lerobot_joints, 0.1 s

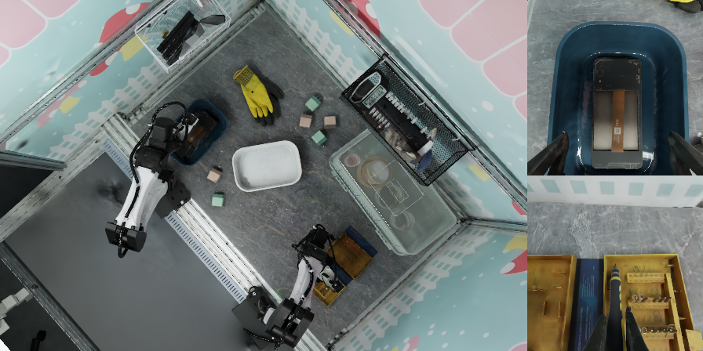R joints 23 100 54 -58 44 111, 255 -327 61, 9 -72 -69, -99 -12 1, 16. L joints 34 39 31 -51 12 20, 178 381 114, 54 11 -84, 20 -98 0, 84. Camera 247 42 1517, 3 4 -100, 78 -62 0
{"right_j1.pos": 22.8, "right_j2.pos": 99.9, "right_j3.pos": 53.6, "right_j4.pos": -58.4, "right_j5.pos": 43.9, "right_j6.pos": 110.7, "right_grip.pos": 16, "left_j1.pos": 33.7, "left_j2.pos": 38.8, "left_j3.pos": 31.4, "left_j4.pos": -51.1, "left_j5.pos": 11.9, "left_j6.pos": 20.3, "left_grip.pos": 87}

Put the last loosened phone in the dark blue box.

{"right_j1.pos": 22.6, "right_j2.pos": 100.1, "right_j3.pos": 52.4, "right_j4.pos": -55.2, "right_j5.pos": 41.1, "right_j6.pos": 108.7, "right_grip.pos": 13, "left_j1.pos": 33.7, "left_j2.pos": 38.8, "left_j3.pos": 31.4, "left_j4.pos": -51.1, "left_j5.pos": 11.9, "left_j6.pos": 20.3, "left_grip.pos": 87}
